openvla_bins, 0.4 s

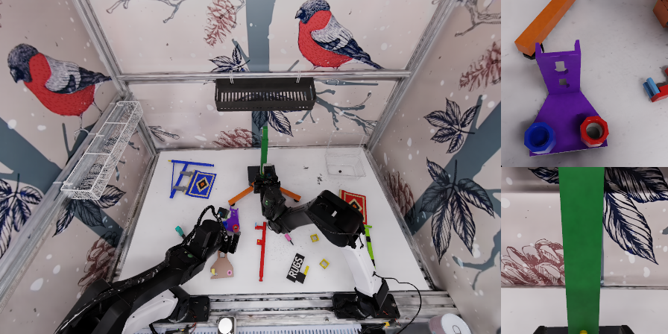R 58 15 928, -6 -79 61, 100 -4 4, 40. L -86 236 849, 36 -14 92, 90 29 -31, 89. Camera 876, -1 -65 -76

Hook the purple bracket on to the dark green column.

128 128 128 128 128 128 116 126 137 125 129 121 124 253
